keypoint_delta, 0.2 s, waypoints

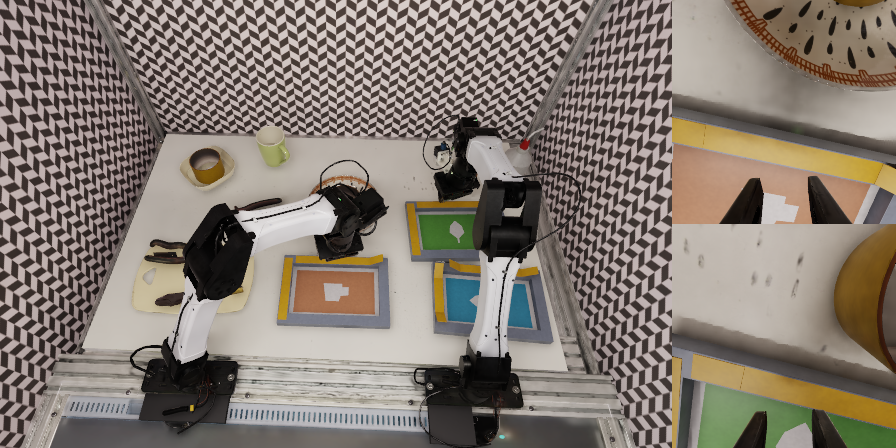R 293 869 656, -6 99 12, 96 3 27, 26. L -5 858 482, -6 97 22, 97 1 24, 27. Camera 926, -1 84 55, 100 1 0

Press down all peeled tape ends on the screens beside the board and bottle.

R533489496495500504504500506 L533498498493500499502499500
